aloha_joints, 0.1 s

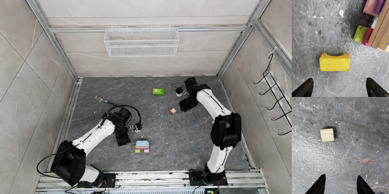R joints 11 111 92 -63 -3 -21, 397 -222 102, 13 8 -99, 53 -85 0, 48. L joints -30 85 56 -57 6 43, 219 159 75, 0 -12 -99, -96 -29 3, 77. Camera -86 39 964, 55 -1 -83, -2 -100 0
[-0.524, 1.482, 0.978, -0.997, 0.097, 0.758, 0.84, 0.192, 1.942, 1.608, -1.092, -0.051, -0.371, 0.52]

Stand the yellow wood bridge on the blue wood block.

[-0.515, 1.493, 0.919, -0.874, 0.105, 0.758, 0.85, 0.192, 1.942, 1.608, -1.092, -0.051, -0.371, 0.53]
